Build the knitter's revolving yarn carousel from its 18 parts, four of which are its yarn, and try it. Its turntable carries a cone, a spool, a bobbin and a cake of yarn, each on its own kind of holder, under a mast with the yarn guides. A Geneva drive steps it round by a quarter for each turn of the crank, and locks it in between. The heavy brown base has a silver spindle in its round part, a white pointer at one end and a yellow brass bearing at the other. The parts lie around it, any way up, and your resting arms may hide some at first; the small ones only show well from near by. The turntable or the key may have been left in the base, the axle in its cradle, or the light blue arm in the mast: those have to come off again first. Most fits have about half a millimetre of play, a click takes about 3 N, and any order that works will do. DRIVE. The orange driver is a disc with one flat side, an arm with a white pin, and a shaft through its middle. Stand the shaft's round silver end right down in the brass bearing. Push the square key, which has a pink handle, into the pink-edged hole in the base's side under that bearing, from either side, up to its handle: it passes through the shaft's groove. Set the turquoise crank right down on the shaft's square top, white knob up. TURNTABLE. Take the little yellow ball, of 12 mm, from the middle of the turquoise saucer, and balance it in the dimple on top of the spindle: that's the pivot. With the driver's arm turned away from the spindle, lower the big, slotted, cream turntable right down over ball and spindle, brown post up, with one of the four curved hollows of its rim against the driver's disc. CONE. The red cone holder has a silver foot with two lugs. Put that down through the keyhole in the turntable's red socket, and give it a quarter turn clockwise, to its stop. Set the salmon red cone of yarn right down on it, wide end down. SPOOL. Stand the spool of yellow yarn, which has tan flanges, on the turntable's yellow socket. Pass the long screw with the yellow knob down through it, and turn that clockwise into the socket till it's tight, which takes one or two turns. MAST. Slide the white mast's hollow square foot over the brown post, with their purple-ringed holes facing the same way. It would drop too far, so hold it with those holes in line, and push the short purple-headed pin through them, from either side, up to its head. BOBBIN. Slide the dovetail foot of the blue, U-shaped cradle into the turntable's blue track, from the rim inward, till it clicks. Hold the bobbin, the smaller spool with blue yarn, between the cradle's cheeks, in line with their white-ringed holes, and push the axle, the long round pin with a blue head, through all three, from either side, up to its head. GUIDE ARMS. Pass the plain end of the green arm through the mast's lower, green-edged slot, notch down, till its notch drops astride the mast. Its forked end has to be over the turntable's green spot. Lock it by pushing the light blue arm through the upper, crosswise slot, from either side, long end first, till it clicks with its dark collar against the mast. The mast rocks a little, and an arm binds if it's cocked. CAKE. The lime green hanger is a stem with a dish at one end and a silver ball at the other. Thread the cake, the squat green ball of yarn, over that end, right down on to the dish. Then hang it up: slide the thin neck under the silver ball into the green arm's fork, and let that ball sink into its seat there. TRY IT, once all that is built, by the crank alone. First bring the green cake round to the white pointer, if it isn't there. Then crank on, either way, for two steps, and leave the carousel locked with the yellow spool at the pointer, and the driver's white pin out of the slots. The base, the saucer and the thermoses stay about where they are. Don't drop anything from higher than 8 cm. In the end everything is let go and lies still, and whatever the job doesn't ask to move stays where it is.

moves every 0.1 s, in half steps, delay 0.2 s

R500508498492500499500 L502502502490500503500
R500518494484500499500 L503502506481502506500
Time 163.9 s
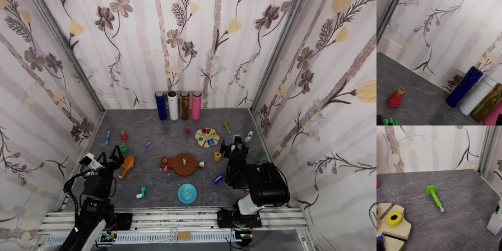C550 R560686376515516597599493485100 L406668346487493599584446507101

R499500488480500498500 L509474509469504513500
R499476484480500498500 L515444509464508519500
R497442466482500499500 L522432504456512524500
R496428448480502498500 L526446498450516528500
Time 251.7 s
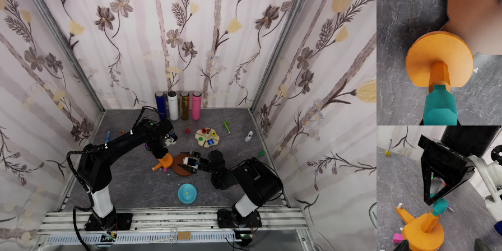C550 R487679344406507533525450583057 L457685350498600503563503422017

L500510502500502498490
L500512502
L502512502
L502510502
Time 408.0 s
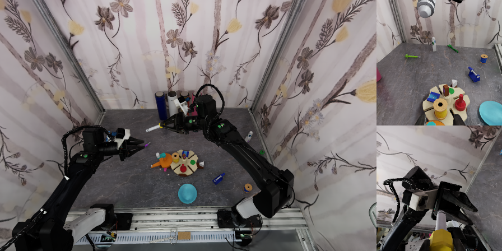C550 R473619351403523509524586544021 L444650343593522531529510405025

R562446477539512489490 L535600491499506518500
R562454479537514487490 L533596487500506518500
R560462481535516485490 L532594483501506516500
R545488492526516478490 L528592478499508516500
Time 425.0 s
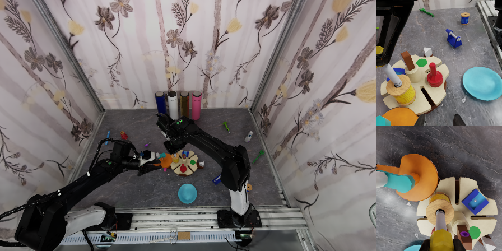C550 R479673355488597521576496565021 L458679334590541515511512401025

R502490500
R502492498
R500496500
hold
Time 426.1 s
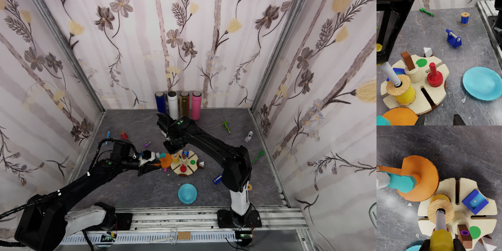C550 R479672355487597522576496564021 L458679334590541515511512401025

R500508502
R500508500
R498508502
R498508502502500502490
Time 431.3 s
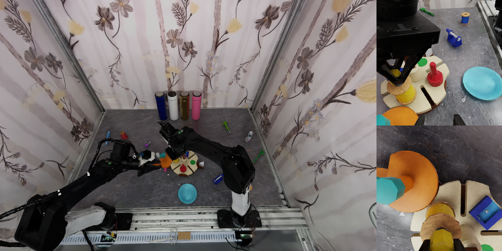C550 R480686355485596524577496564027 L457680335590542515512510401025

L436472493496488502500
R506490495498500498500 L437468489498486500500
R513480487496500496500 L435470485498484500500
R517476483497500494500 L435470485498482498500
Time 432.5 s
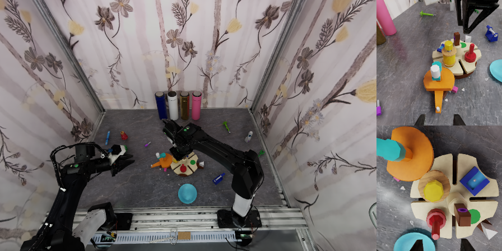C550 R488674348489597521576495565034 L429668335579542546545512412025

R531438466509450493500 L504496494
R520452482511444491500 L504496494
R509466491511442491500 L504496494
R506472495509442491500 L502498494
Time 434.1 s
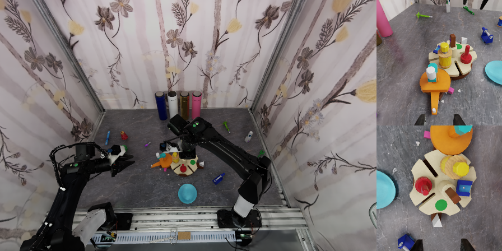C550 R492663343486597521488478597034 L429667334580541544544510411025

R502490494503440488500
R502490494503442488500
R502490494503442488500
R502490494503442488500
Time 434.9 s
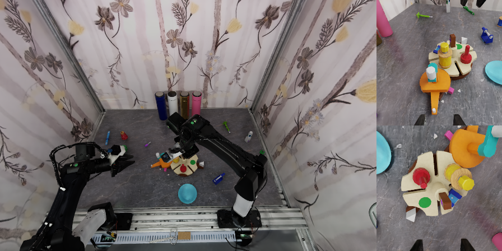C550 R491662343486597518438477575034 L429667334580541544544510411025

R507492493499440488500
R507492491499442488500
R498500498495444486500
R494508503491448483500
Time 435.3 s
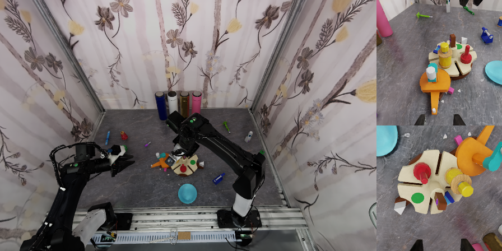C550 R491662344486598517419479555034 L429667334580541544544510411025

R478524518487462483500
R470540526483474483500
R468544527483484483500
R481530514485490487500
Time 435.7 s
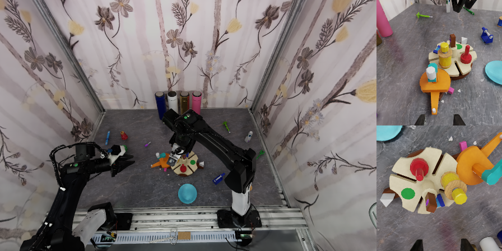C550 R487665348489599512408485536034 L429667334580541544544510411025

R492526503487494489500
R500520494489496491500
R500522496489498491500
R498524496489498491500
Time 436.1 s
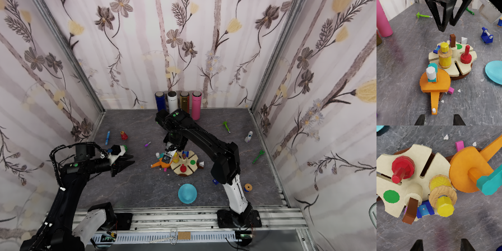C550 R482672353494600508406491533034 L429667334580541544544510411025

R498522496491498493500
R500516494491498493500
R500510494492498495500
R500512496492498495500
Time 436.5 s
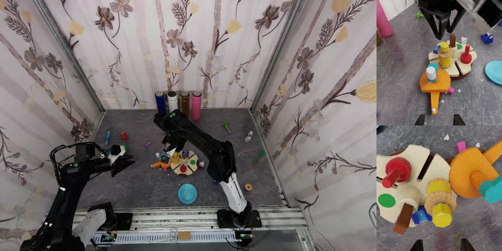C550 R480676354496600505406495533034 L429667334580541544544510411025

R500512494492498495500
R498512496492498495500
R500506496494498496500
R500500494494498498500
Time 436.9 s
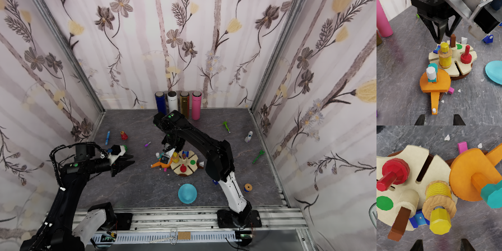C550 R480679355498600504406497533034 L429667334580541544544510411025

R505496490494498498500
R505494490
R505494490494498498500
R505496490494498498500
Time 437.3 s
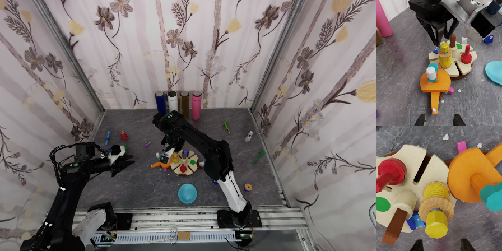C550 R479680355498600503406497533034 L429667334580541544544510411025

R507496491494498498500
R509500489494498496500
R507502493
R504502496
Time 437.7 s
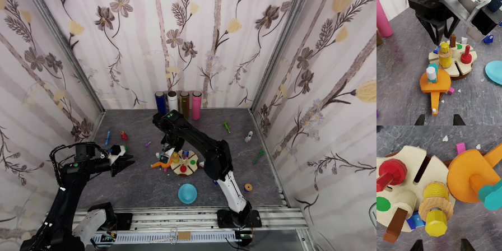C550 R479679355498600502406497533034 L429667334580541544544510411025

hold
hold
hold
hold
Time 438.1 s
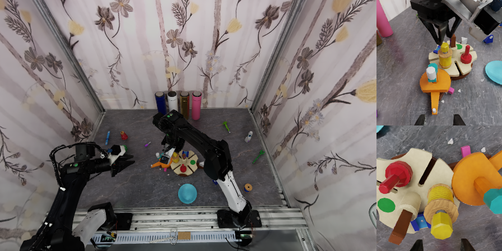C550 R480680354500600501405499532034 L429667334580541544544510411025

R500510500
R500520500
R500526500
R498522500
R496512504
R494510503506500504500
R496508504506500504500
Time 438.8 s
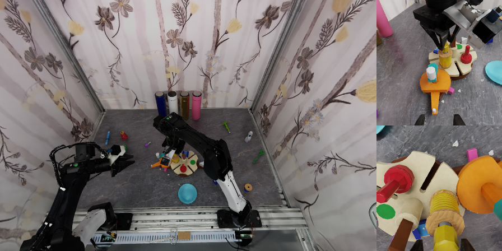C550 R480684354502600499405502532034 L429667334580541544544510411025

R496508502506500504500
R496500502506500504500
R496492502506500504500
R496486502505500506500
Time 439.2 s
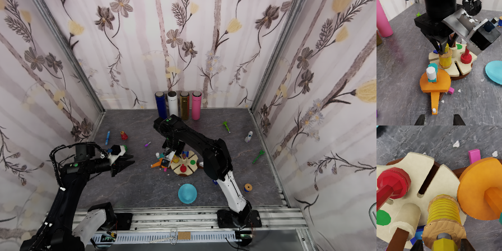C550 R480688354502600498405503532034 L429667334580541544544510411025

R498486502506500504500
R498484500506500504500
R500484500506500504500
R500484498
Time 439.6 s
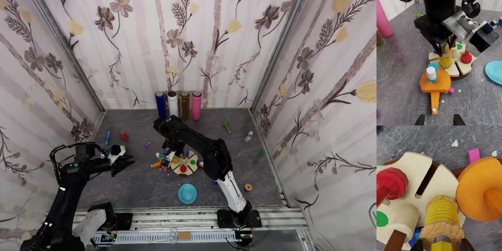C550 R480688354502600499405502532034 L429667334580541544544510411025

R500484500
R498488502
R500496502
hold
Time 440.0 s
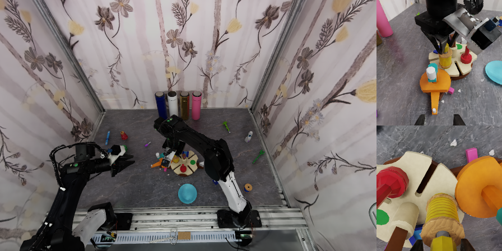C550 R480687354500600500405500532034 L429667334580541544544510411025

R502504500
hold
hold
hold
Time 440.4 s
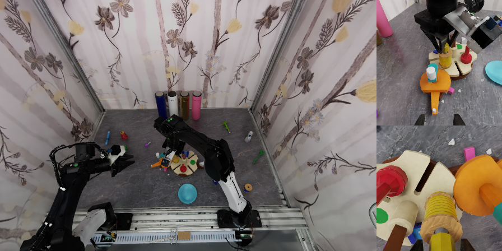C550 R480686354499600501405499532034 L429667334580541544544510411025

hold
R502502500500500500466
R500502500498500500466
R500500500498516500480
R500502500498532500480
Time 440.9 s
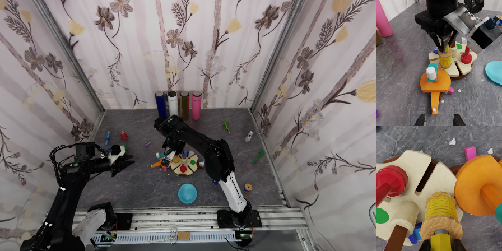C550 R480686354500600501405499532021 L429667334580541544544510411025

R498502500500576500480
R498502500500612500490
R498502500500642500490
R500502500500656500490
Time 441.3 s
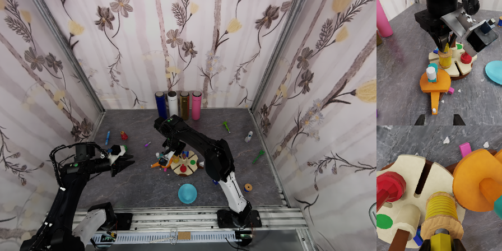C550 R480686354500600501413499550021 L429667334580541544544510411025

R498502500500662500490
R498504500500666500490
R498504502500668500490
R500504502500670500490
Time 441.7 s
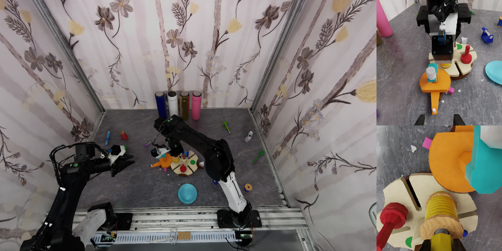C550 R479686355501600502468499595021 L429667334580541544544510411025

R498504502500670500490
R498504502500670500490
R498506502500670500490
R498506502500670500490
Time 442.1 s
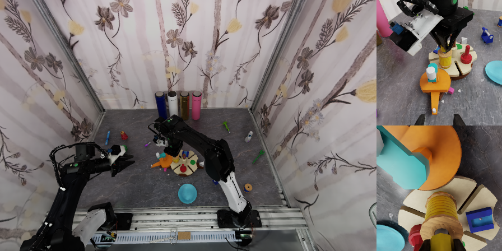C550 R479686355503600501545498589021 L429667334580541544544510411025

R498506500500670500490
R498506502500670500490
R498506502500670500490
R498506502500670500490
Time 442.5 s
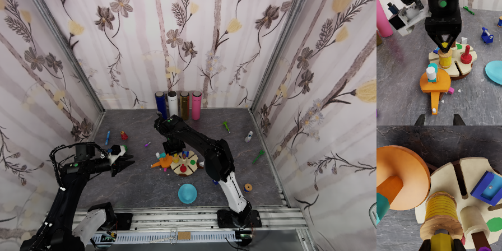C550 R479687356503600499595497530021 L429667334580541544544510411025

R498506500500670500490
R500506500500670498490
R500504502500642498490
R500502502500614498490
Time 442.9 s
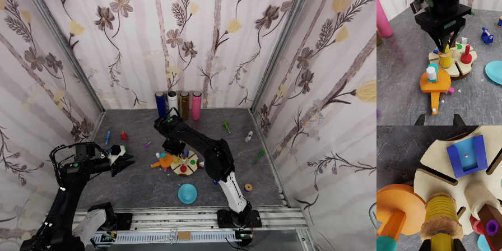C550 R480687356502600498588497452021 L429667334580541544544510411025

R502502502500574498490
R502502502500544498490
R502502502500522498490
R500502502500512498490
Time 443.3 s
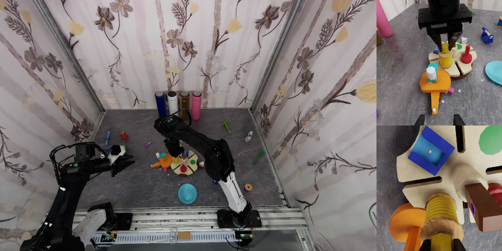C550 R481687356501600497552497414021 L429667334580541544544510411025

R500502502500506498490
R502502502
hold
hold
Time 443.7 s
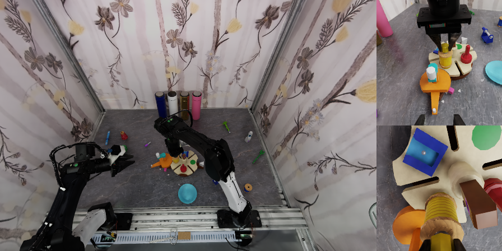C550 R481687356501600497545497411021 L429667334580541544544510411025

hold
R500502500500498498514
R500504500500498498514
R502504502500500498513
R500504502
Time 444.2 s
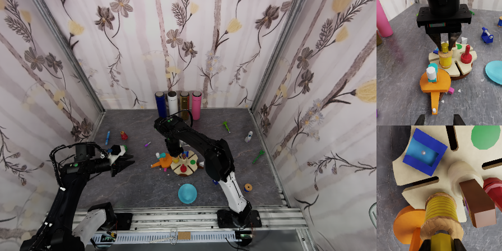C550 R481687356501600497545497411027 L429667334580541544544510411025

R500504502
R498506502
R498506502500454500500
R498504502500410500500
R498504502498372500500
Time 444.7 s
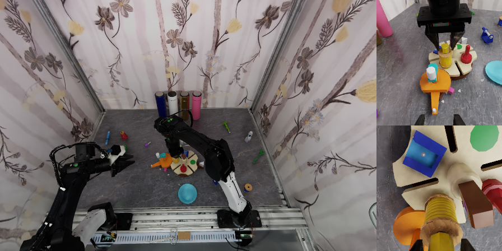C550 R481687356502600497546497411034 L429667334580541544544510411025

R498502502498352502500
R498502502498342502500
R498500500498338502500
R498500500498334502500
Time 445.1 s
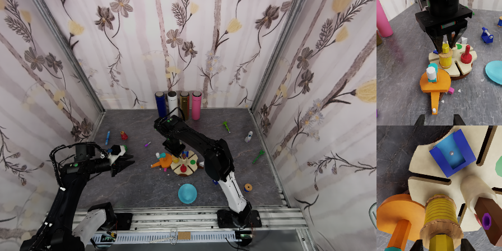C550 R480687356503600498585496448034 L429667334580541544544510411025

R498500500500334502500
R496500500500332502500
R496500500500332502500
R496500500498332502500
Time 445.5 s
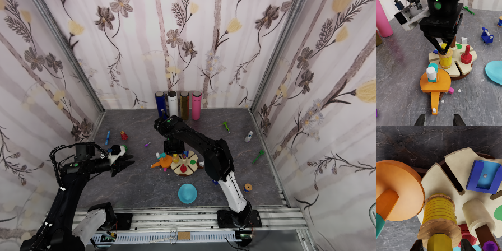C550 R480687356504600499597496522034 L429667334580541544544510411025

R496500500498332504500
R496500500498332504500
R494500500498332504500
R494500500498332504500
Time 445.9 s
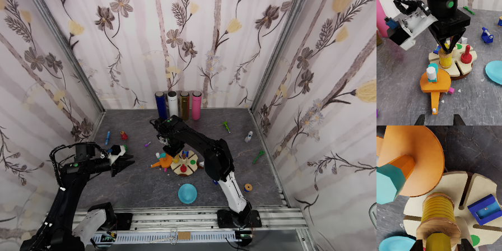C550 R479687356504600501553497585034 L429667334580541544544510411025

R494500498496334504500
R492500497496334504500
R492500497496332504500
R492500497496332504500
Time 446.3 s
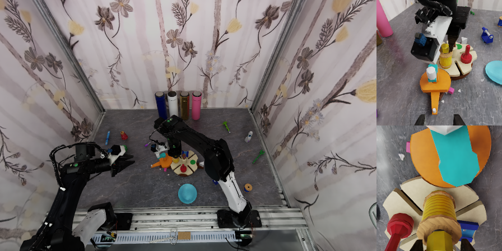C550 R480687355503600502478499597034 L429667334580541544544510411025

R492500497496332504500
R492500495496378506500
R492500497496422506500
R492500495498460506500
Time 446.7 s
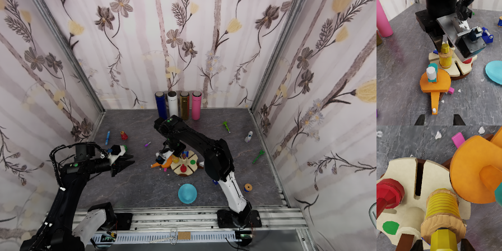C550 R481687355503600502416501555034 L429667334580541544544510411025

R490500495498478506500
R491500493498488506500
R493500493498492506500
R495500494496496504500
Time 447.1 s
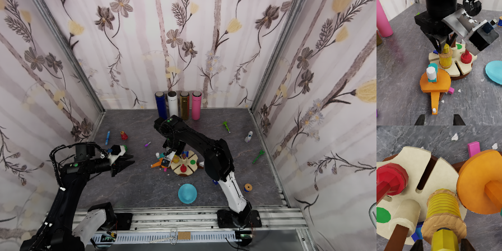C550 R481687355502600502406501534034 L429667334580541544544510411025

R497500494
R499500494
R499500494
R500500496
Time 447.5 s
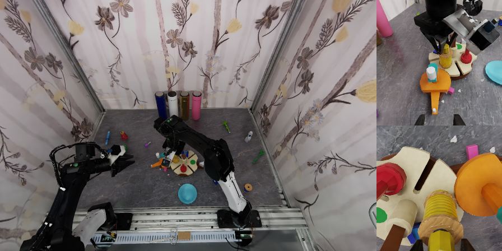C550 R480687355500600502405500531034 L429667334580541544544510411025

hold
hold
hold
R502500498500502500466
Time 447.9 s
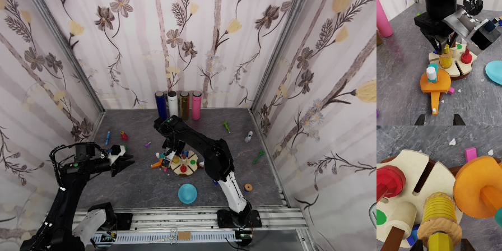C550 R479687354500600501405499531034 L429667334580541544544510411025

R502502498500502500466
R502502498500518500480
R502502500500534500480
R500502500500576500480
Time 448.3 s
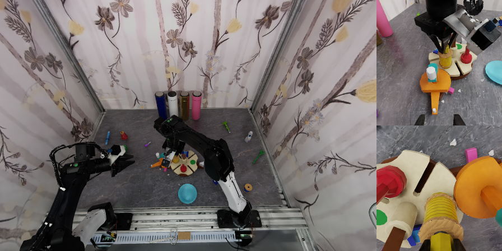C550 R480687354500600501405500531021 L429667334580541544544510411025

R500502500502612500490
R500502498502640500490
R500502500502654500490
R500502500502662500490
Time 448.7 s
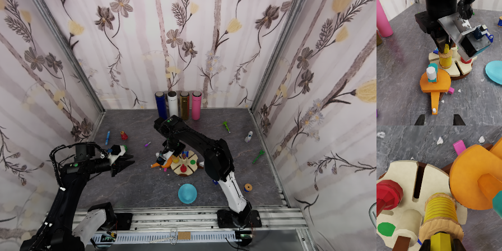C550 R479688354500600501421500562021 L429667334580541544544510411025

R500502502502666500490
R500502502502668500490
R498502502502670500490
R498502502502670500490
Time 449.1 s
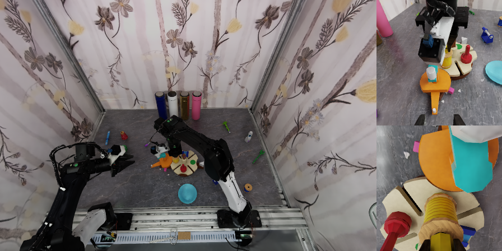C550 R479688355502600501485499599021 L429667334580541544544510411025

R498502502504670500490
R498502502504670500490
R498502504504670500490
R500502504504670500490
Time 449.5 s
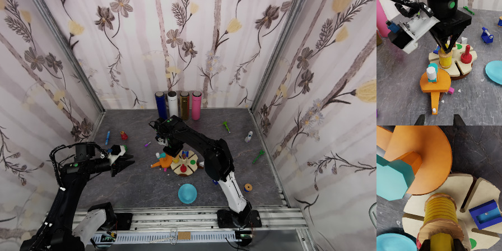C550 R479688355504600500561498579021 L429667334580541544544510411025

R500502506504670500490
R500502506504670498490
R500502504504670498490
R500502504504670498490
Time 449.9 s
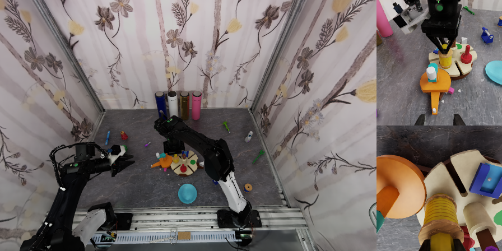C550 R480688356504600498599497511021 L429667334580541544544510411025

R500502504504670498490
R502502504504644498490
R502502504504618498490
R502502504504576498490
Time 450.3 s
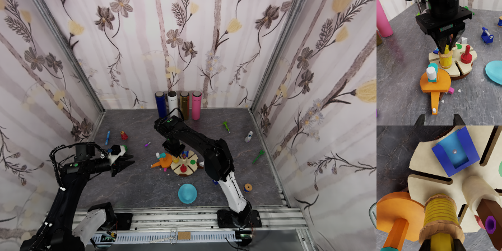C550 R480688356502600496578496437021 L429667334580541544544510411025

R504500504502546500490
R504500504502524500490
R504500504502512500490
R502500502502506498490
